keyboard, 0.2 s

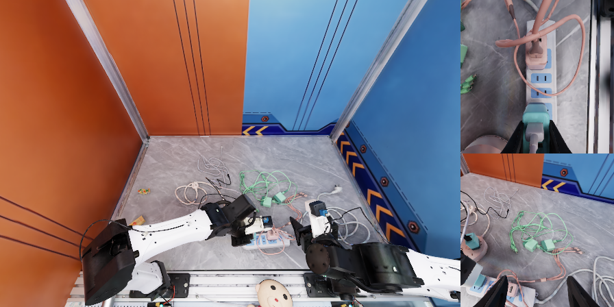R 224 560 212, -22 47 86, 96 -8 28, 62. L 71 700 205, 51 86 4, 8 0 -100, 25. Camera 793, 0 76 65, 100 0 0

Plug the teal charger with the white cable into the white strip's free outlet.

L> a3 f8 s1 k1 j1 x25
